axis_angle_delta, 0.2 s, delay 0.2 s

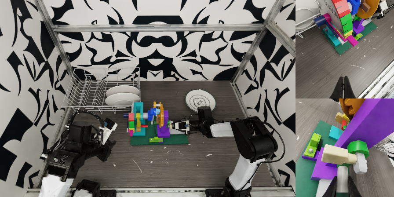R 336 -79 76, 20 91 -36, 87 1 50, 16. L 172 207 227, 52 -49 -70, -61 -79 10, 0. Camera -125 73 887, 63 -2 -78, -1 -100 1

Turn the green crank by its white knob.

right position: 1.7 0.0 0.5; rotation: 0.07 0.91 -0.40 0.2; gripper: 0.7
